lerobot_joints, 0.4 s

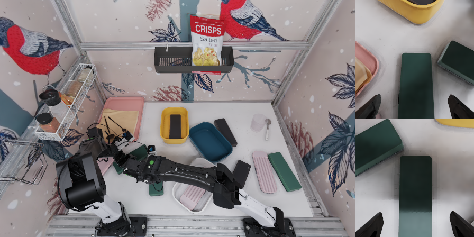R joints 74 143 134 -69 27 65, 216 184 86, 47 6 -88, 11 -99 0, 92. L joints 23 93 53 -38 41 73, 320 321 83, 40 -54 -74, -81 -59 -1, 92. Camera -120 63 881, 64 2 -77, 1 -100 -1
{"right_j1.pos": 74.4, "right_j2.pos": 143.1, "right_j3.pos": 134.4, "right_j4.pos": -69.3, "right_j5.pos": 27.0, "right_j6.pos": 65.0, "right_grip.pos": 99, "left_j1.pos": 22.7, "left_j2.pos": 92.8, "left_j3.pos": 53.2, "left_j4.pos": -37.9, "left_j5.pos": 40.7, "left_j6.pos": 72.6, "left_grip.pos": 99}

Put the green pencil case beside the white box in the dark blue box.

{"right_j1.pos": 74.6, "right_j2.pos": 143.3, "right_j3.pos": 133.5, "right_j4.pos": -67.6, "right_j5.pos": 28.5, "right_j6.pos": 65.4, "right_grip.pos": 100, "left_j1.pos": 22.7, "left_j2.pos": 92.9, "left_j3.pos": 53.2, "left_j4.pos": -37.9, "left_j5.pos": 40.7, "left_j6.pos": 72.6, "left_grip.pos": 100}
